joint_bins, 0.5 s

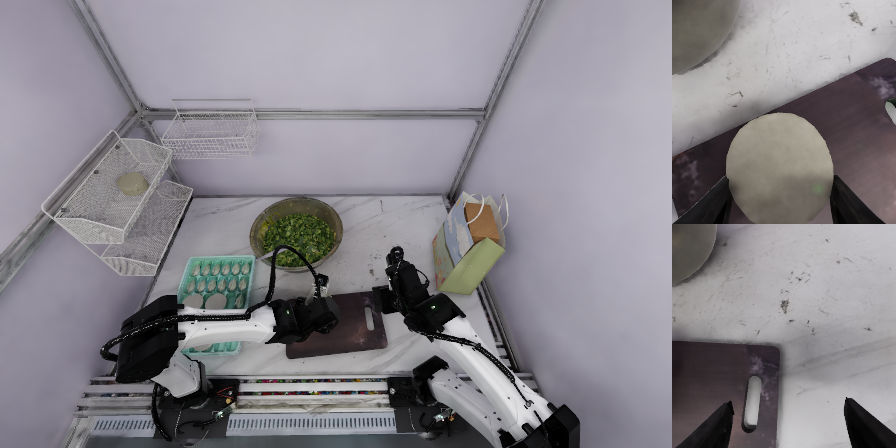R joints 27 48 40 -44 12 13, 226 -217 140, 61 11 -78, 18 -98 0, 79. L joints -69 94 56 -25 -29 -42, 204 -16 75, 58 -22 -78, -35 -94 0, 64. Camera -131 -60 876, 64 -1 -77, -1 -100 0

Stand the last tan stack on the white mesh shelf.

128 128 128 128 128 128 220 128 129 129 128 128 128 165
